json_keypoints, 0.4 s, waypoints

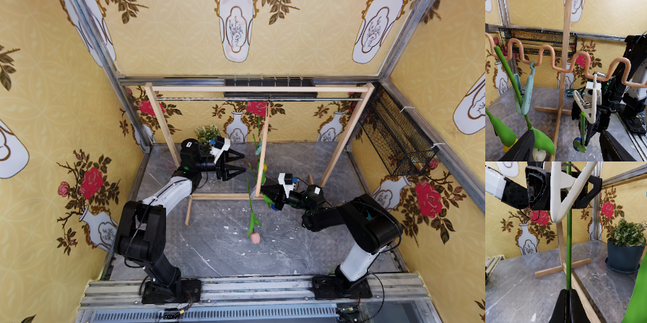R 307 -32 202, 33 94 9, 94 -32 -8, 4. L 352 51 307, 3 -100 -1, -100 -3 9, 65. Camera -129 62 894, 64 -2 -77, -2 -100 1
{"right": {"points": [267.9, -145.3, 191.2, 296.4, -28.7, 202.5, 318.6, -36.3, 200.6]}, "left": {"points": [348.8, 170.8, 308.9, 309.7, 49.7, 311.1, 394.5, 52.1, 303.5]}}

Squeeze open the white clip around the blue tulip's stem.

{"right": {"points": [266.7, -145.7, 194.2, 297.2, -29.9, 206.9, 316.0, -36.4, 205.4]}, "left": {"points": [349.0, 170.9, 308.7, 309.1, 49.7, 311.0, 395.1, 52.1, 303.3]}}
